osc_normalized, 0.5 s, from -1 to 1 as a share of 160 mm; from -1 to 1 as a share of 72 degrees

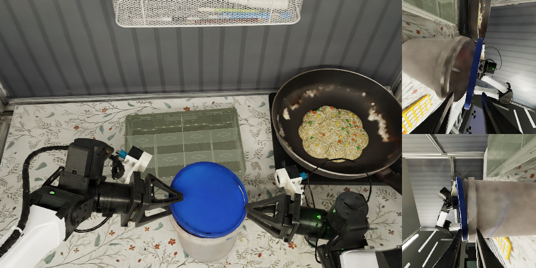R 325 -96 164, 19 98 0, -1 0 -100, 23. L 323 62 204, 9 -92 -39, 10 -38 92, 48. Camera -5 -8 921, 56 2 -83, 1 -100 -1

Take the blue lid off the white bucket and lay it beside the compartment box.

[0.005, -0.002, 0.017, 0.001, -0.008, -0.001, -0.32, 0.009, -0.002, 0.015, -0.017, -0.007, 0.001, 0.88]
